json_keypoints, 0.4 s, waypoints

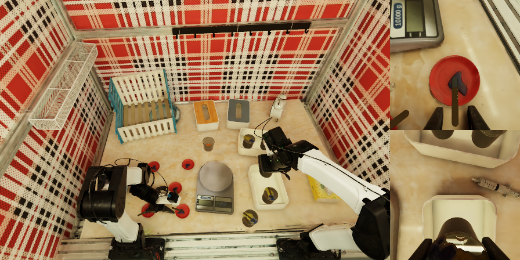R 282 -200 126, 34 1 -94, 7 -100 1, 53. L 150 189 15, -19 -69 -70, -97 26 1, 25. Camera -128 67 885, 62 3 -79, 1 -100 -3
{"right": {"points": [241.4, -201.2, 238.4, 279.8, -163.4, 125.1, 284.5, -236.1, 125.9]}, "left": {"points": [173.2, 271.3, 98.6, 128.2, 194.3, 15.2, 172.1, 182.7, 14.7]}}

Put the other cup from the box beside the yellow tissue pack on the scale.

{"right": {"points": [244.9, -105.1, 248.1, 263.4, -54.9, 135.5, 297.8, -113.0, 135.5]}, "left": {"points": [173.5, 271.3, 98.8, 128.3, 194.4, 15.3, 172.4, 182.7, 14.8]}}
